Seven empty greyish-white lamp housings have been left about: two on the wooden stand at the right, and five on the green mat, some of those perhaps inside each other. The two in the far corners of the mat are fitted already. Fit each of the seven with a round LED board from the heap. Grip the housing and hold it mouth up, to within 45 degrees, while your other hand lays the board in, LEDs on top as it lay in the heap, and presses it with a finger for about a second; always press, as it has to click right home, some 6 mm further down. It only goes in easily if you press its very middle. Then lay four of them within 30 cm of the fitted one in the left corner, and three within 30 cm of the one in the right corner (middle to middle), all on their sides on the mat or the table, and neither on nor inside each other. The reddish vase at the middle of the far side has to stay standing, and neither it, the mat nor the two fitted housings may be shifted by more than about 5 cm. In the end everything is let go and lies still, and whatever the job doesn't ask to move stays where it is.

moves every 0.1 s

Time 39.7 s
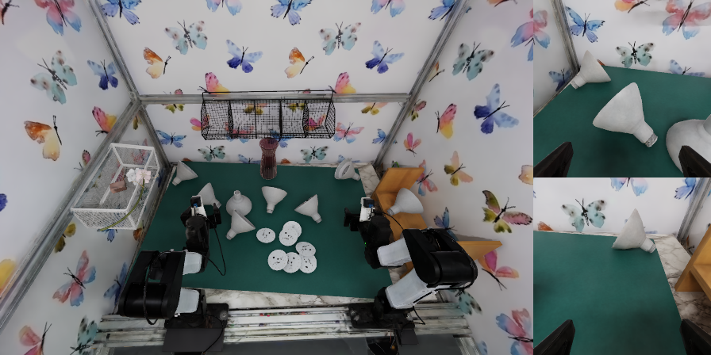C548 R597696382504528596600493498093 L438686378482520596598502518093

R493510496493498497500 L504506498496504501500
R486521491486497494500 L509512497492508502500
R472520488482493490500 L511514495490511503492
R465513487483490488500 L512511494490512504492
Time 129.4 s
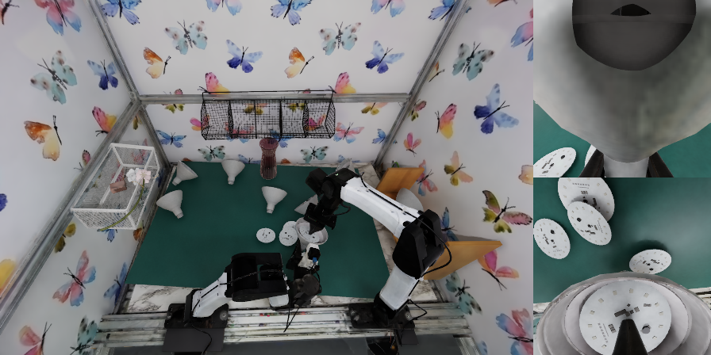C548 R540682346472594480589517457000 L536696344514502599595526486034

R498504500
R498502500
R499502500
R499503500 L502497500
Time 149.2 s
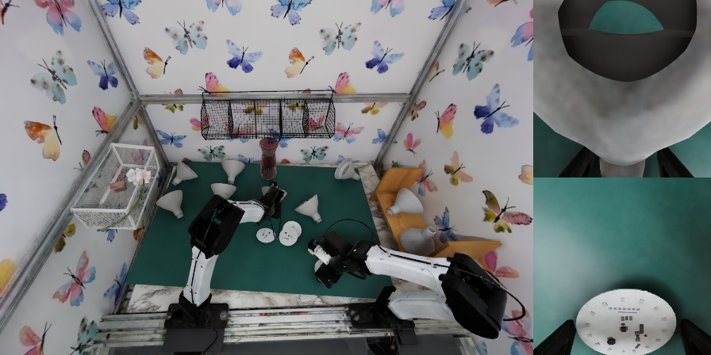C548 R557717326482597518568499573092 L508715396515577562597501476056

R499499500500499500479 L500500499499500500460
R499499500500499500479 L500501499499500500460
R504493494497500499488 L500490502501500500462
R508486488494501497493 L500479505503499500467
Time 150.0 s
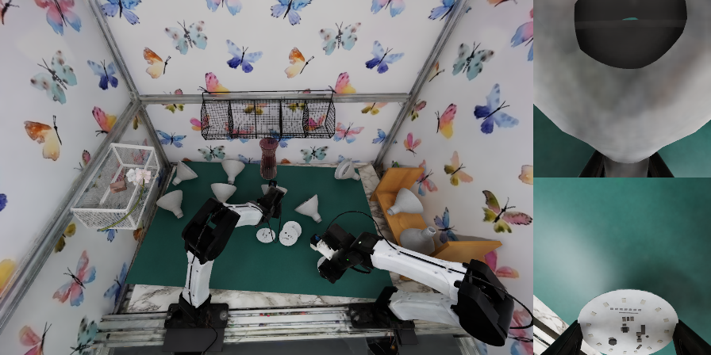C548 R557706325483598512572504570077 L508707393515570570597503476034

R498464496488513502504 L508457473524500496490
R498467495487513502500 L507465472522499496490
R498469495486513501500 L505469471522499495490
R497468497487512502490 L503470470522498495490
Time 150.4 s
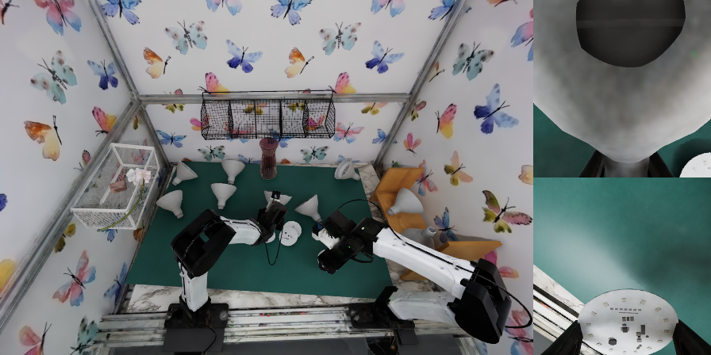C548 R556696326481598506579512561077 L510704381518558579596507473034

R495466498488512503490 L506470467522499494490
R495466497488512503504 L508469467522499493490
R495468496488512502500 L506470468521498493490
R495468497488512502500 L506473466520499493490
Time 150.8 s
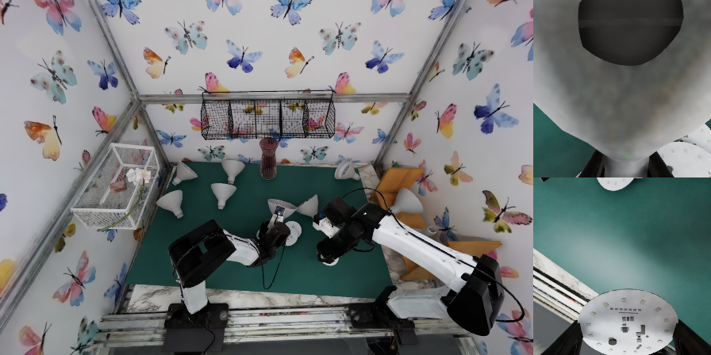C548 R553685328478598500584518551077 L514702368523546586595511469034

R495469497488512503490 L505475465519499493490
R494468498488513503490 L504478463518499493490
R493469498488513503504 L504481462518499493490
R491470498488513503500 L503483462517499493490
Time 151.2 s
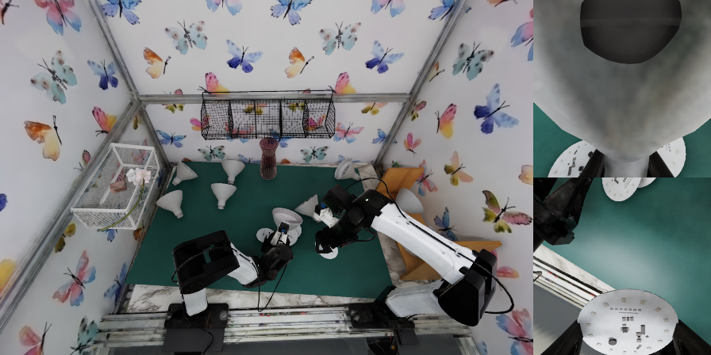C548 R550676330475597495588525541077 L518700355529533590593514465034

R491472498488513503500 L501489462515499495490
R489475499488513503490 L501493462514500497490
R487477500488513503490 L502492462514500498490
R486479500488512503504 L502492464513501498490
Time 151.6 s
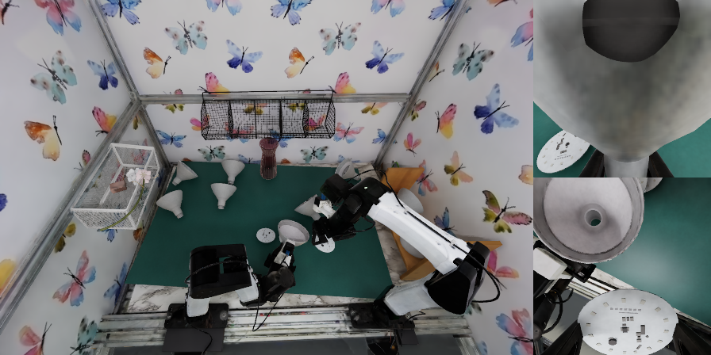C548 R546669332472595491591530529077 L522701341535522591590519461034

R484486498489511503500 L506488467512501498490
R484491496489510502500 L508485472510500498490
R484495495490508501490 L509485476509500497490
R485496496491506501490 L509485481507500497490
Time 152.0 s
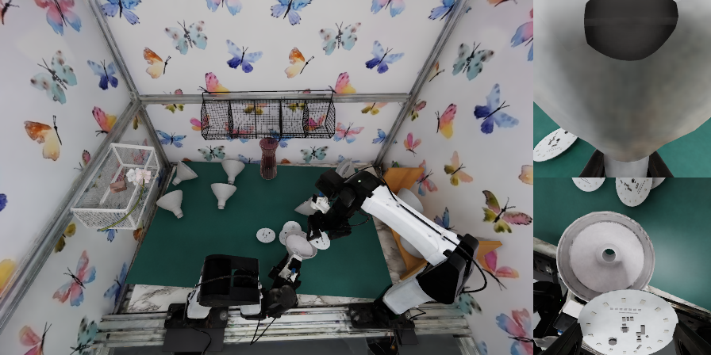C548 R542667333470594486593533519077 L526699331540513591588523458034

R486498495493505501504 L508487486506499497490
R488500495494504501500 L506487490504499497490
R489501494495503501500 L506488492503499497490
R490502495495503501490 L504490493503499498490
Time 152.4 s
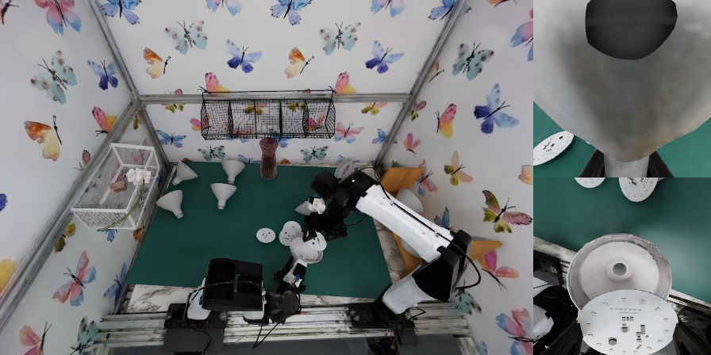C548 R540668332470594483593533515077 L530696328541509591588523458034

R491502497496503501490 L503492494502499498490
R493504496496502501504 L501495496
R494506494496501500500 L499497498
R495508493496501500500 L498498498
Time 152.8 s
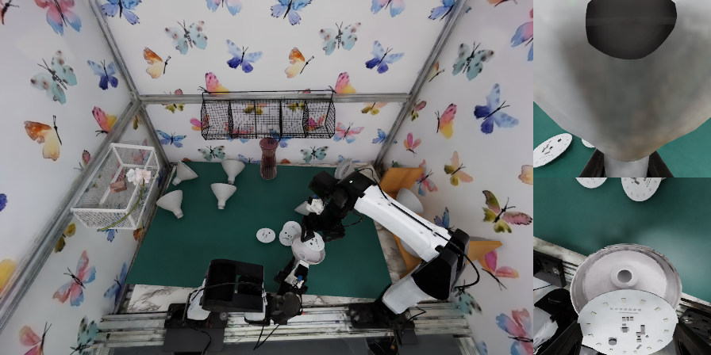C548 R538669332469593482593534514077 L531695327541508591588523458034

R496507493496501499490 L497498498
R496505495497501500490 L498498498
R497502496497501500504 L498498498
R497501496 L498498498
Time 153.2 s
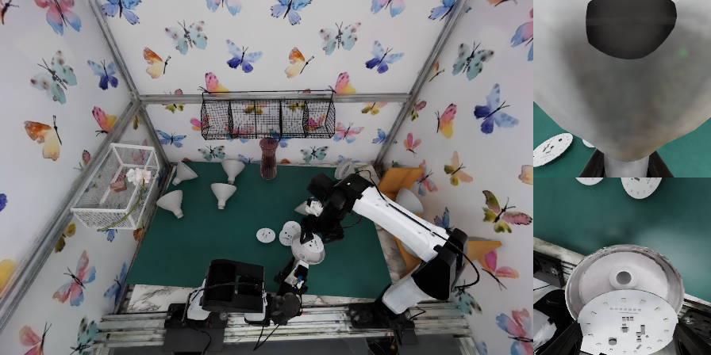C548 R538670331469593481593533513077 L531695327541507591588523459034

R498501496 L498499499
R498501496497501500490
R498501496
R499501497498500500504
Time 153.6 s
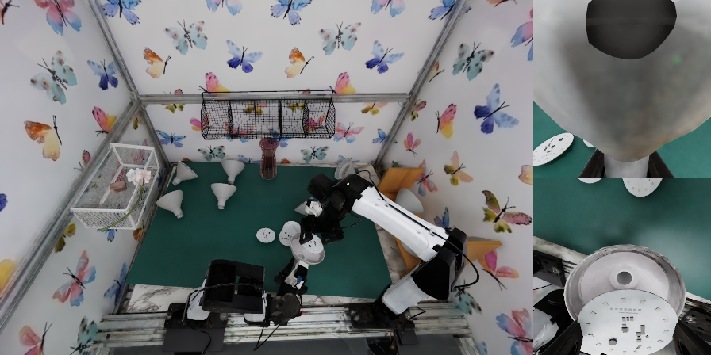C548 R537671330469593480593534512077 L530695327540507591589522459034

R500501498
R501500498
R501500499500500500490
hold
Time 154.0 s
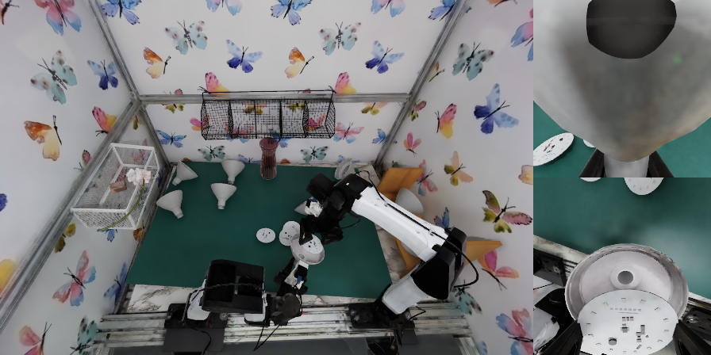C548 R537671330469593480593534512077 L530695327540507591589522459034

R498505500498499499504
R495510500497499499500
R492516499496498499500
R491519498496498500490
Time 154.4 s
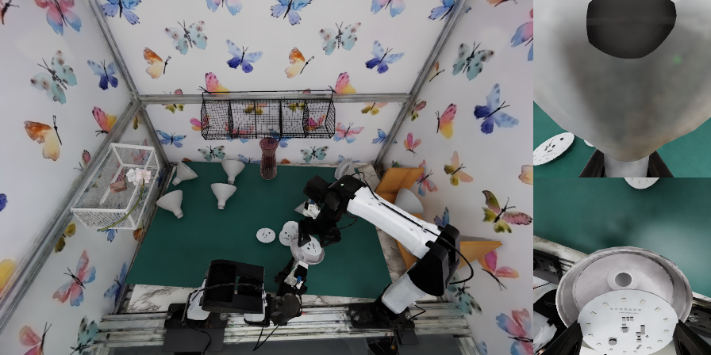C548 R536674329471592475594532512077 L530695327540507591589522459034

R491516498
R492513499500499502504
R493508501
R494505502
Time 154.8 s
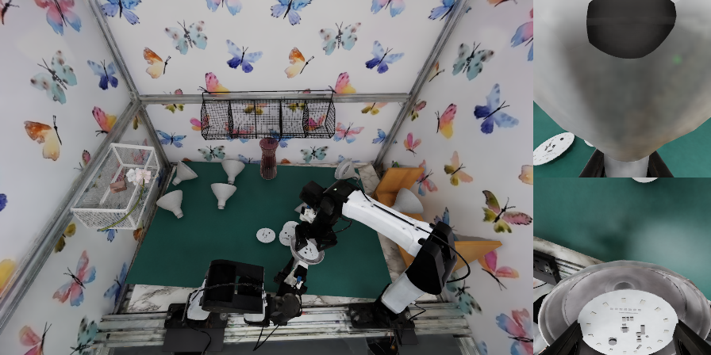C548 R535679328471592473594533512077 L530695327540507591589522459034

R496502503502500501490
R497500502
R498500501501500501504
hold
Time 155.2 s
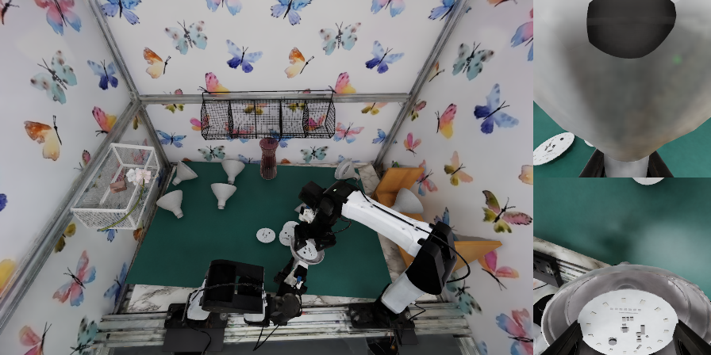C548 R534679328471592474593533512077 L530695327540507591589522459034

R499500501501500500514
R499500501501500500509
R499499501501500500505
hold
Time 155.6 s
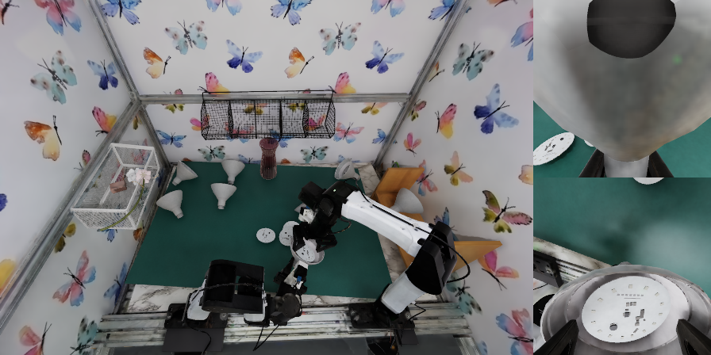C548 R534679328471592474593533512087 L530695327540507591588522459034

hold
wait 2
R502496502
R503492503
R505488505503501500500
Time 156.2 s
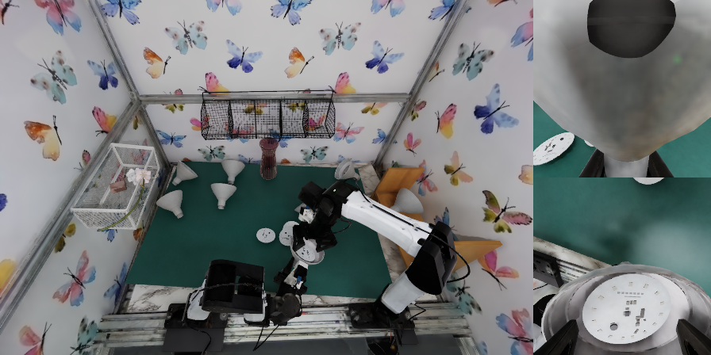C548 R534679328470592474593534512087 L530695327540507591588522459034

R506483508506502500500
R506486506505501500460
R506489504504501500460
R505490503503501500460
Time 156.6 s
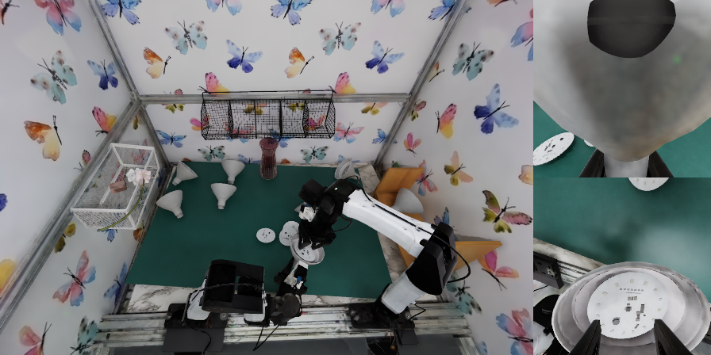C548 R534677329471593476594533513043 L530695327540507591588522459034

R504491502503501501460
R504491502503501501462
R504491503503501501483
R503492502
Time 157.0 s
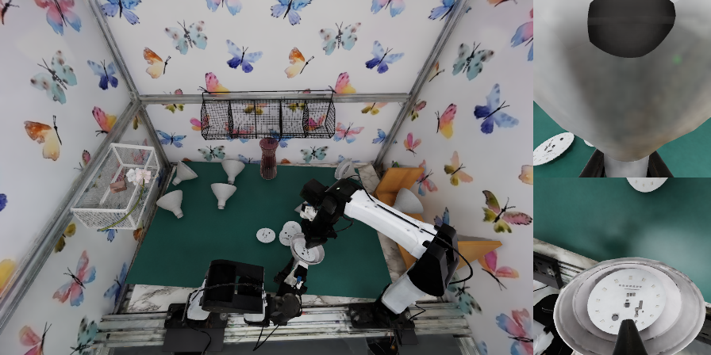C548 R535676330471593478594533513000 L530695327540507591588522459034

R502495502
hold
R499504500
R498507499
R497509498
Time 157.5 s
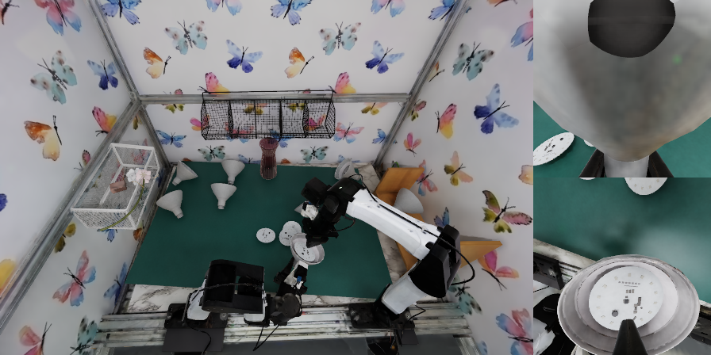C548 R535675330470593479594533513000 L530695327540507591588522459034

R497512497
R497514496
R496514496
R496511496
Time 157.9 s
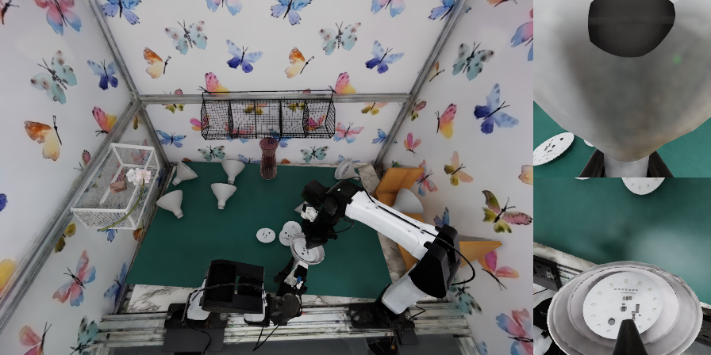C548 R535678330471593479594532512000 L530695327540507591588522459034

R496508497
R497506497
R498505497
R498505496
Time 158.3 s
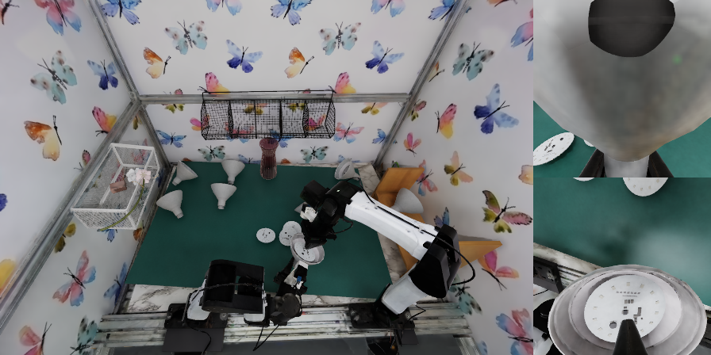C548 R534678330470593479594533512000 L530695327540507591588522459034

R498506496
R499505497
R499503498
hold
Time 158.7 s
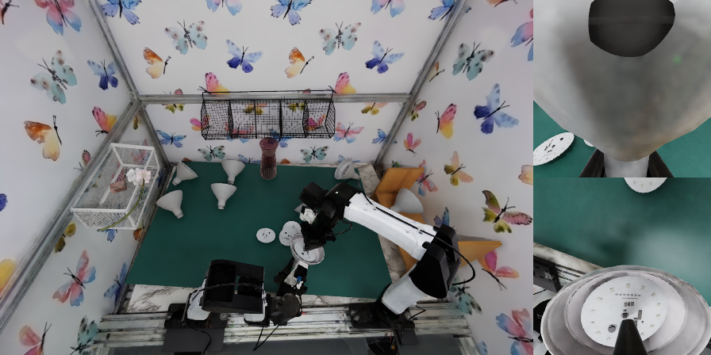C548 R534679329471593479594532512000 L530695327540507591588522459034

hold
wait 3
R500501500
R499503500
R499504499
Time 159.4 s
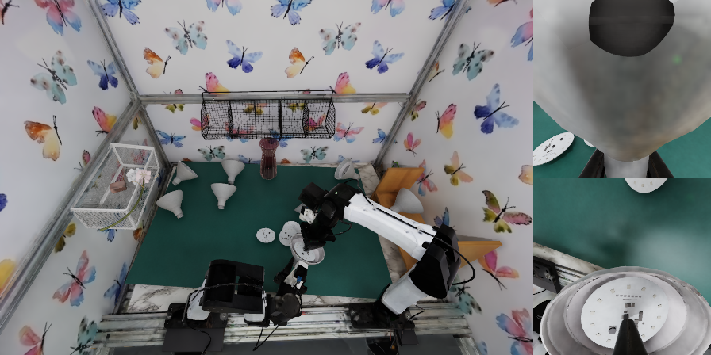C548 R534680329471593479594532513000 L530695327540507591588522459034

R498504499
R498504500
R497504500
R498504500
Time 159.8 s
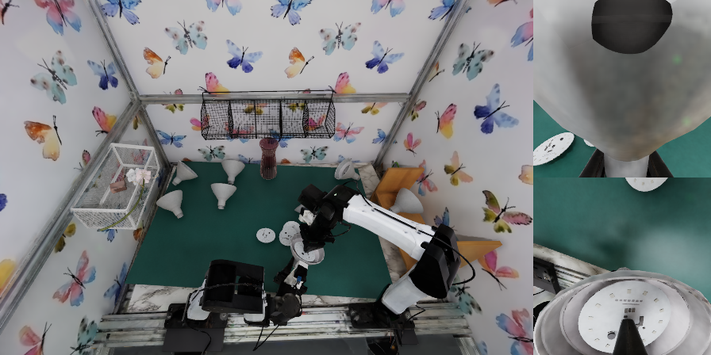C548 R534681328471593479594532513000 L530695327540507591588522459034

R498505500
R498505500 L501497500500500499490
R498505499499500500500 L502495500500500497490
R499506499498500499500 L504490500500500494490
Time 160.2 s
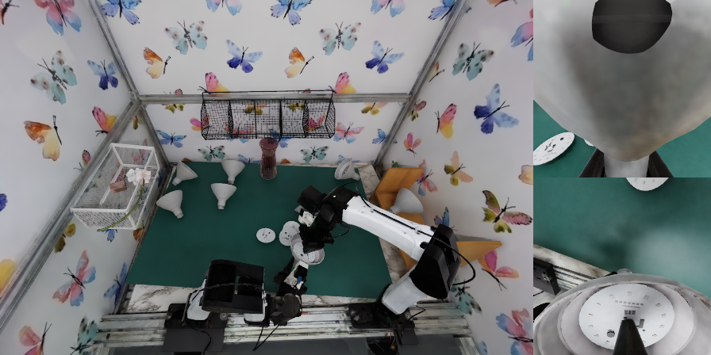C548 R533682328471593479594532513000 L530695327540507591588523459034

R500507498498499498500 L505486500500500492490
R500507498 L505486500500500492490
R500508497497499498500 L506484500500500491490
R500509497497499498500 L507481500500500490490
R501511496496499497500 L508479500500500488490
R501511496496499497500 L508477500500500487490
R501512495496499497500 L509475500499500485490
R501514495495499496500 L510472500499500484490
R501514495495499496500 L510472500499500484490
R501513495495499496500 L510472500499500484490
R501513495495499496500 L510472500499500484490
R501513495495499496500 L510472500499500484490
R501513495495499496500 L510472500499500484490
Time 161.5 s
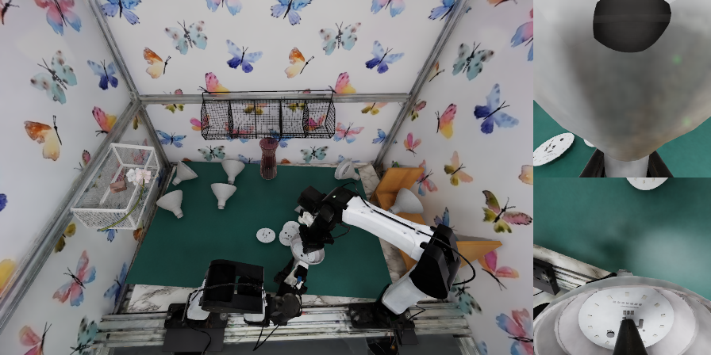C548 R533682328471593479594532513000 L530695327541507591588523459033

R501513495495499496500 L510472500499500484490
R501513495495499496500 L510472500499500484490
R501514495495499496500 L510473500500500484490
R501514495495499496500 L509474500500500484490
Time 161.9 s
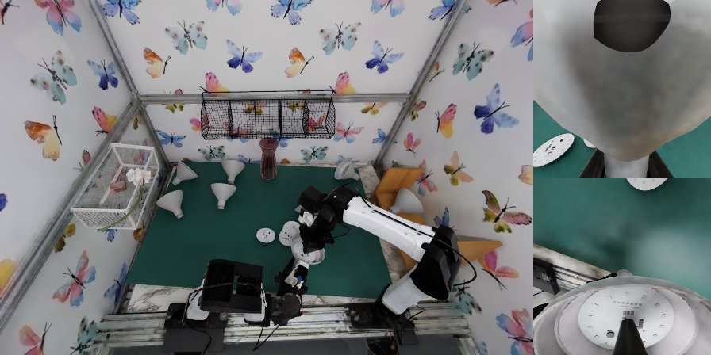C548 R534682328471593479594532513000 L530694327541507591588523459033

R500515495495499496500 L509475500500500484490
R500515495495499496500 L509475500499500484490
R500515495495499496500 L509475500499501484490
R500516495494499496500 L508475499499501484490
R499517495494499496500 L507476499500501485490
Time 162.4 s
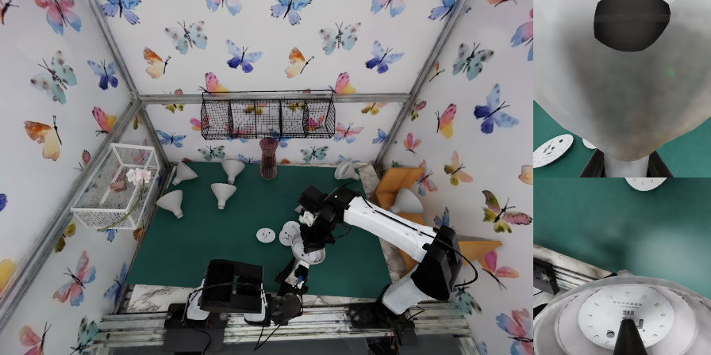C548 R534681328471593480594532513000 L531694327541507591588522459033

R499517495494499496500 L507476499500500485490
R498510499496500498500 L505484499500500489490
R497503502499500500500 L502492499500500493490
R497503502 L499499500500500498490
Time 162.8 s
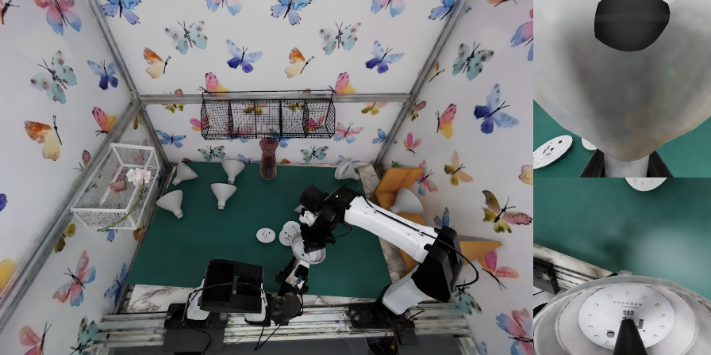C548 R534681328470593480594533513000 L531693327541506591589521459033

R496505502 L496508500500500503490
R500503500496499499500 L496509500500500504490
R504499499495499498500 L496509500500500504490
R507490501496499497500 L496510500500500504490
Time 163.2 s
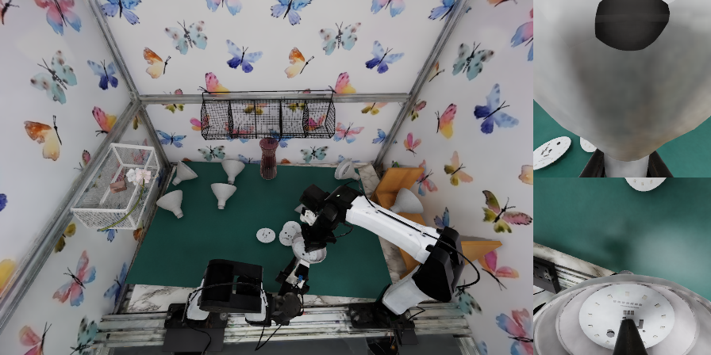C548 R534679328470593480594533513000 L532692327541505591589518459033

R509483503496498498500 L494513500500500505490
R509477511500497500514 L487522503498500507490
R510473518504496501506 L480532506496500512490
R510477520507495502510 L467541512494498516490
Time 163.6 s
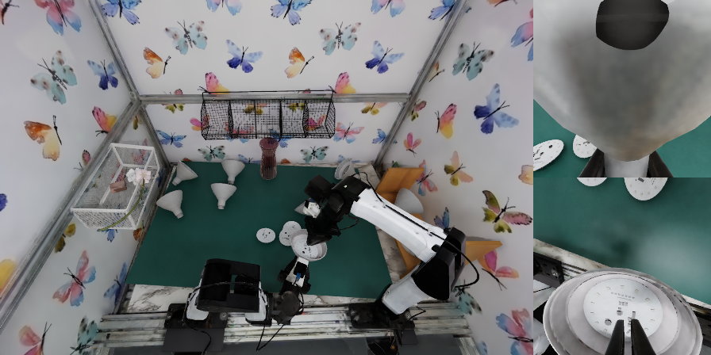C548 R536671332468593483593534514008 L532688327542503591590508458033

R510484520509494502500 L454549517493497521490
R511491520510494501505 L446554521493496524490
R511494521512494501510 L444553523492496525490
R510495523514494502510 L445549523491495524490
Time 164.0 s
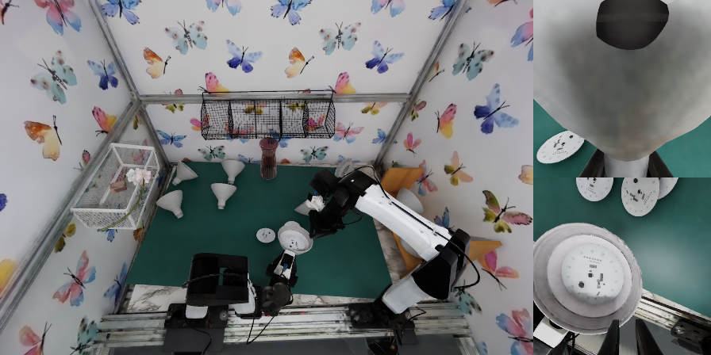C548 R540669336468594489592534520019 L521692334538510592592509461033

R510496526515493503506 L444545523489495523490
R507498520511494502500 L455543514491497522490
R507503521511495501511 L453544513490497523490
R507507521511494501511 L451546514488496524490
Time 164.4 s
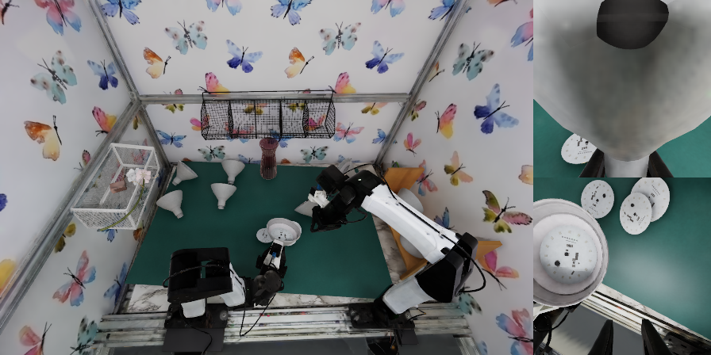C548 R542669341466594497590533527029 L512693341533516593593508465033

R510509524512495501506 L442545519487494523490
R507505521511495501500 L451544513488495522490
R506505522512495501511 L451547509487497522490
R506506524512494501511 L450549510485496522490
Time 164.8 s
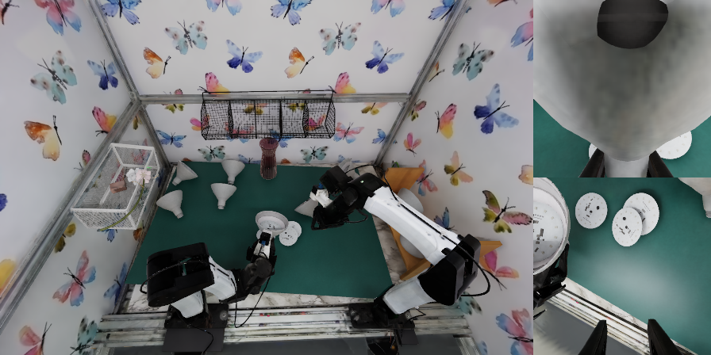C548 R545671346466594504589531533040 L502692348527521594595506471033

R509509525513495501506 L443547513484494521490
R510510528514495501509 L442545513482493520490
R509511528514494501509 L443548510480495519490
R507508527514494501505 L447551505479496520490
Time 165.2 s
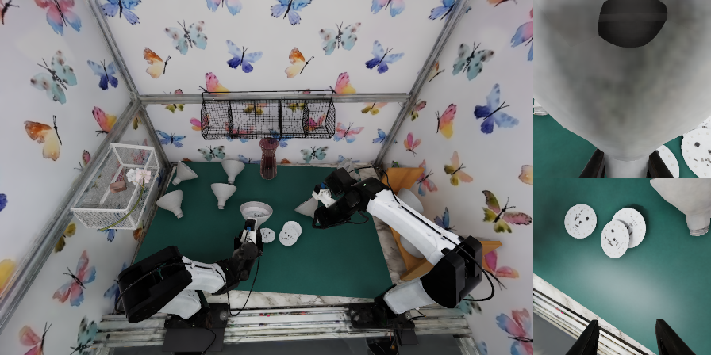C548 R548676351465593511588528538051 L489690358517525595598503481033

R507509528515494501505 L448555503478496519490
R508509528515494501505 L449556501476497519490
R507507527514494501500 L453555498477497517490
R507507528515494500500 L454551497476497515490
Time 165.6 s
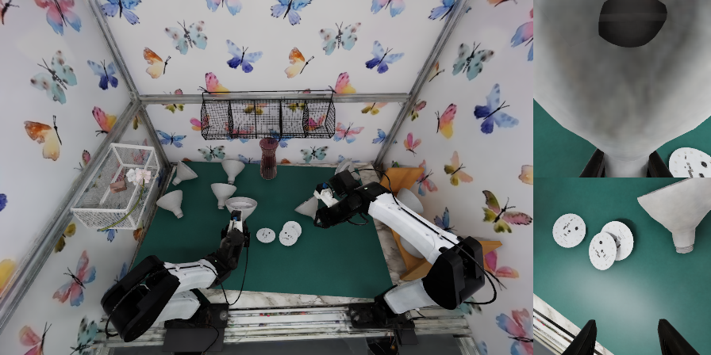C548 R551680356464592518586525544055 L475692364509532594599505489033

R507508529516494500500 L456548497475497512490
R506508526514495500500 L460546497476497511490
R507507528515494501500 L461543497476497509490
R507507530516494501500 L461545496475498508490
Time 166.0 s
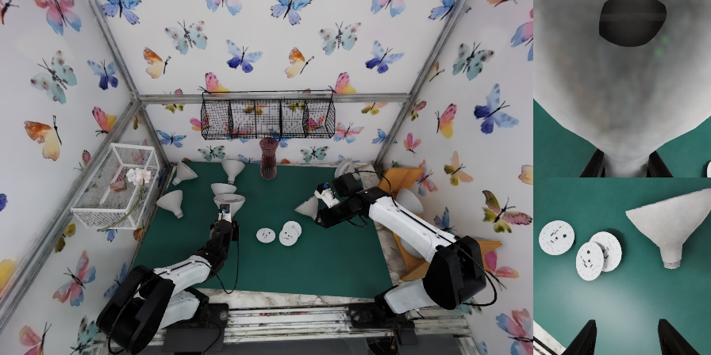C548 R554685361464590525585520550055 L463692369502540592600505496033

R506506528515494501500 L462544494475498507490
R505506528516494501500 L462543493475497505490
R505506530517494501500 L464542493474498504490
R505507528516494501500 L465543492474497503490
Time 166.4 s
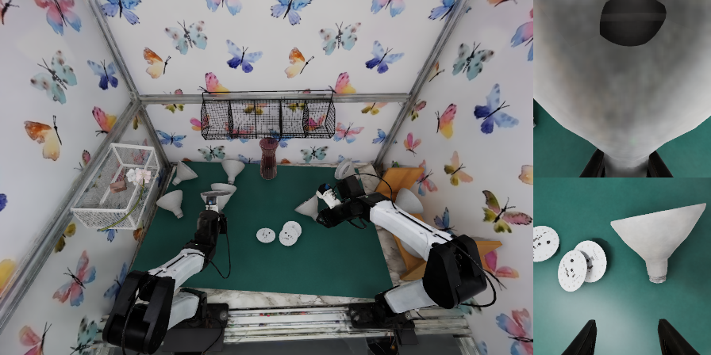C548 R556690367463587533583514554055 L450691374494546589600505504033

R506507529516494501500 L463546493473497501490
R505508530517493501500 L464553493471497499490
R504509529516493501500 L467555492470497498490
R503514526514493500500 L471558493471497497490
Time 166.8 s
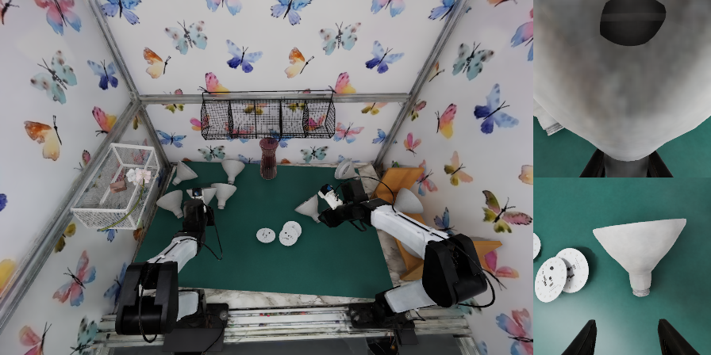C548 R559693372462582542581507559055 L437691380488554584599504512033

R501516523513494500500 L477558494472498496490
R501517520511495500500 L479560493473498496490
R500511517509496501500 L488556487476499496490
R499508516507496501500 L494557482478500496490
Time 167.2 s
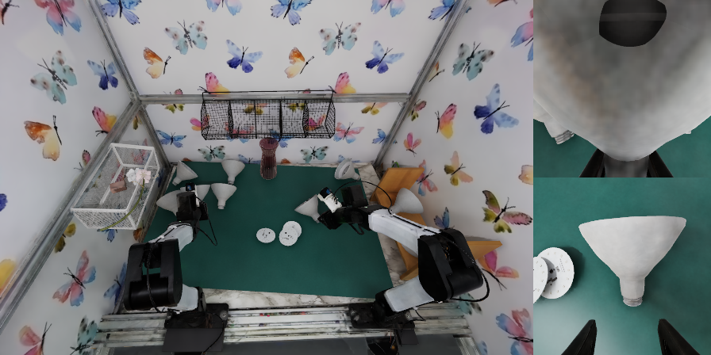C548 R560699375462580547579502562055 L429695385486561578599502515033

R498508515506496501500 L498559480478501496490
R498511512504497501500 L497561480478500497490
R498513509503497501500 L497558481480500497490
R499509508502498501500 L499550480482500497490
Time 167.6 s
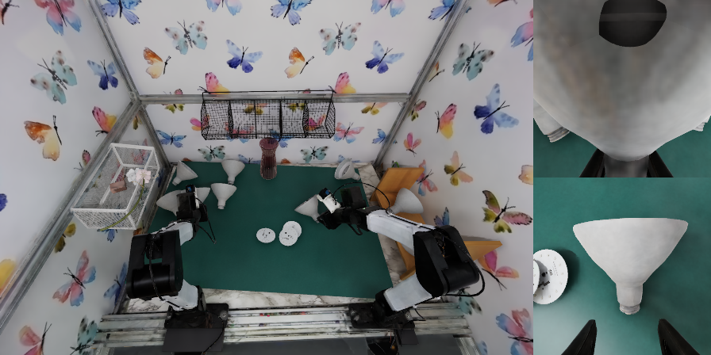C548 R560701376461579548578500563055 L428701385487566574599502515033

R498506508502498501500 L500546479483500498490
R498505508 L501545479484500498490
R498506507 L502548478484500498490
R498508506 L502550477483500498490
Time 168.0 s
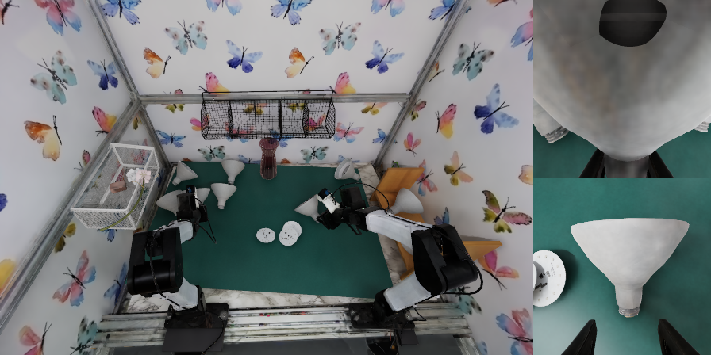C548 R560702377461578549578500563055 L428702385487566574599502515033

R498508506 L502550475483500498490
R498507505 L502549474483500498490
R498506505 L502547474483500498490
R498505505 L502547473483500498490
